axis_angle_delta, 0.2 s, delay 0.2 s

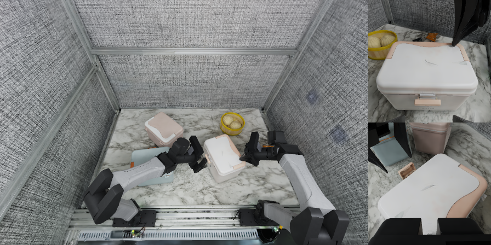R 233 -230 168, 33 70 -63, 90 -44 -1, 0. L 238 -29 152, 29 -85 -44, -94 -33 3, 74. Camera -121 66 900, 63 -1 -77, -1 -100 0

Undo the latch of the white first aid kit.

right position: -0.3 -1.3 -1.5; rotation: -0.78 0.49 -0.39 5.1
left position: 0.2 0.3 0.3; rotation: 0.08 -0.98 0.16 1.2; gripper: 7.4
